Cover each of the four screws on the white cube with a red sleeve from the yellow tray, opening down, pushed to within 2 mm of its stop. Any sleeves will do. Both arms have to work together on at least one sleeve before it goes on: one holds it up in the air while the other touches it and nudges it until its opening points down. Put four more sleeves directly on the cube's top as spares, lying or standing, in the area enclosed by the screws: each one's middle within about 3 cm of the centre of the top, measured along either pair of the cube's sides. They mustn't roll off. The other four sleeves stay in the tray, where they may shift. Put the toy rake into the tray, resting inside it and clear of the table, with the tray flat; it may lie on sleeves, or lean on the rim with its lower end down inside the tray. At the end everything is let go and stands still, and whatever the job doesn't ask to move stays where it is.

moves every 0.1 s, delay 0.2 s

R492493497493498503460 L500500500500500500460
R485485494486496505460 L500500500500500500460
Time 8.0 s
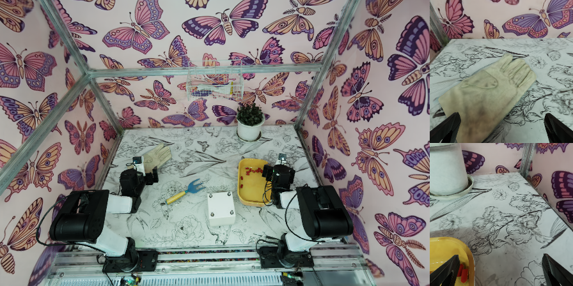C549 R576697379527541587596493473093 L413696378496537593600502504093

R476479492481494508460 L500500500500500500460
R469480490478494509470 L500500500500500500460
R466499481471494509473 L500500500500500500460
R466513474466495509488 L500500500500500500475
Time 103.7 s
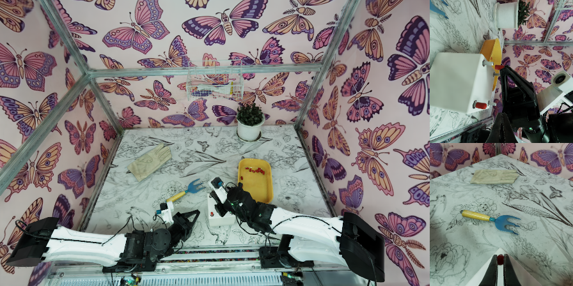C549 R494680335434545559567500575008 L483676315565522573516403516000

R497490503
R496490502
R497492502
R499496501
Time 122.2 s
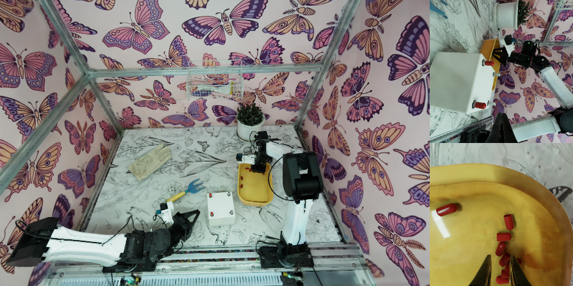C549 R549712383487598514525489596022 L483676315565522573515402516000

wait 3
R499499502
R499500504
R498501506
R498502508
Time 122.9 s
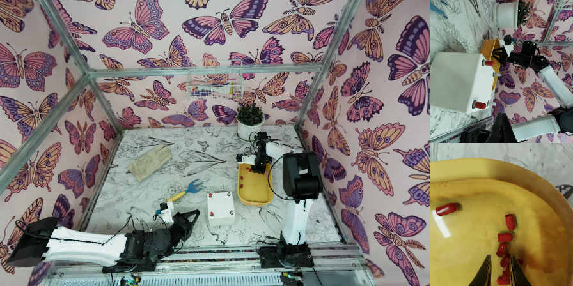C549 R549713382487598514525490596022 L483676315565522573515402516000

R498501509
R498501509
R498500509503500501500
R499502508
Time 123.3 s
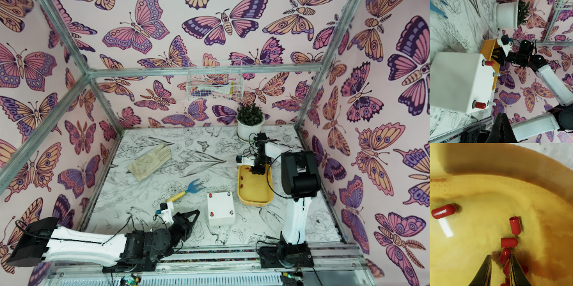C549 R549715382488599512525492597022 L483676315565522573515402516000

R499504506
R499503505
R499502503
hold
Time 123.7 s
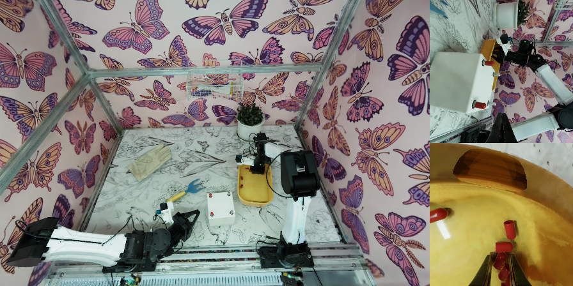C549 R548717384487598514525490596022 L483676315565522573515402516000

hold
R500500501500500501495
R500500500500500500495
R500500500500500500494
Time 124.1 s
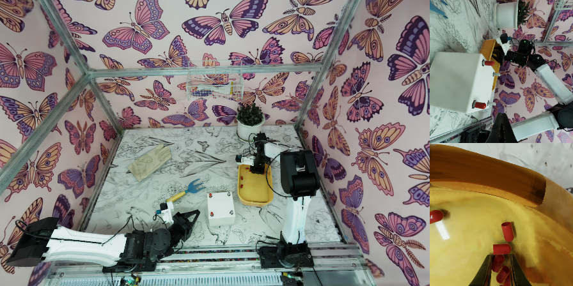C549 R548717384487598514525489596021 L483676315565522573515402516000

R500500500500500500494
R500500500500500500494
R500500500500500500495
R500500500500500500495
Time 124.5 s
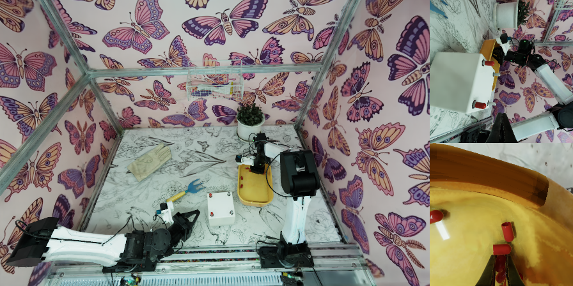C549 R548717384487598514525489596011 L483676315565522573515402516000

R500500500500500500495
R500500500500500500495
R500500500500500500495
R500500500500500500507
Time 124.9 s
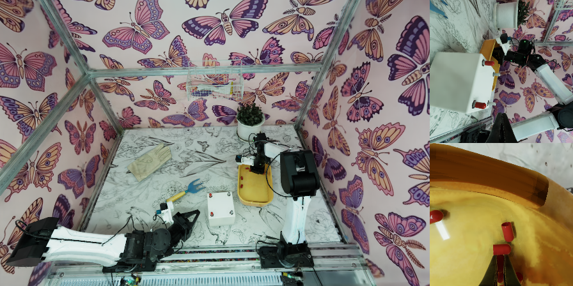C549 R548717384487598514525489596008 L483676315565522573515402516000

hold
hold
hold
hold
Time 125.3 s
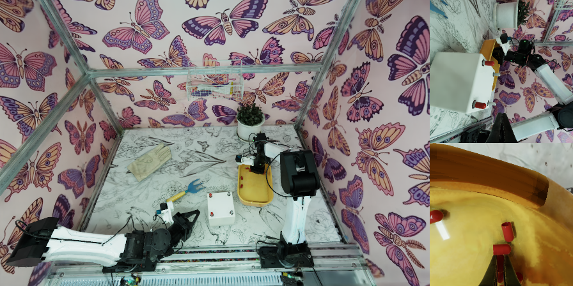C549 R548717384487598514525489596008 L483676315565522573515402516000

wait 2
R500492500
R500485500
R500476499500502501500
R500467497500505501500
R499465492501512501500
R499465487501518502500
R499471481501523502500
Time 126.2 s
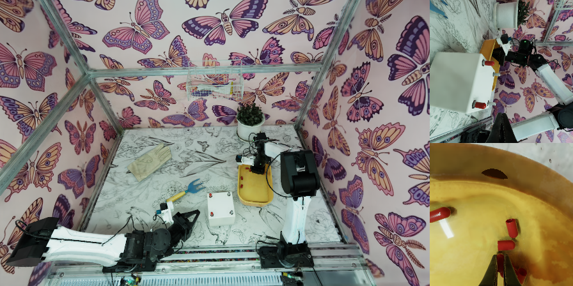C549 R549714382488599511528493596008 L483676315565522573515402516000

R500481475499526501500
R502488472498528501500
R502489474499529501500
R502489476500530501500
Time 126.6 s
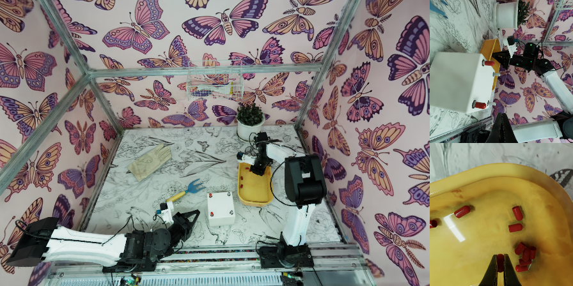C549 R548709375489599512549495587008 L483676315565522573515402516000

R502488479501530501500
R502490480502530501500
R502491480502530501500
R502493480503531501500
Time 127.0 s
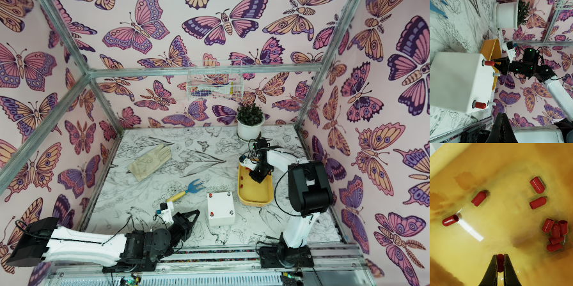C549 R548709365491599510571499571008 L483676315565522573515402516000

R502494481503531501500
R502496482504531501500
R502497484504531501500
R502500486504529501500
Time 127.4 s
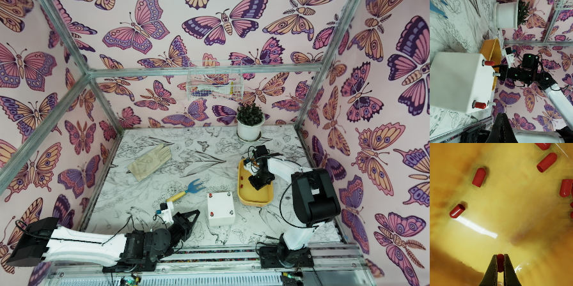C549 R548710357494599510586500551008 L483676315565522573515402516000

R502503489505528501500
R502507495505522500500
R502509500506516500500
R501503507506510500500
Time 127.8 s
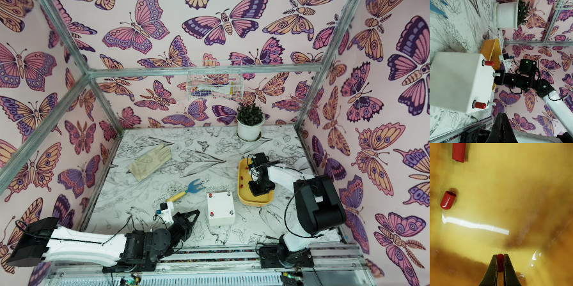C549 R548714349496599509597501524008 L483676315565522573515402516000

R501501509506506500500
R501500510506503499500
R502500507505501499500
R502499505503501499500
